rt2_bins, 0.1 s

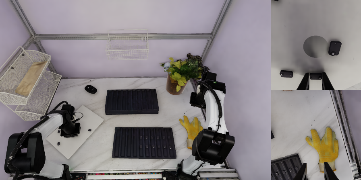R 331 -410 212, 28 -9 -96, -30 -95 0, 27. L 240 307 29, 1 0 -100, 17 -99 0, 17. Camera -121 -55 905, 63 -2 -77, -2 -100 0

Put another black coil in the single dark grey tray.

0 128 128 128 128 128 128 182 129 127 134 128 122 127 234
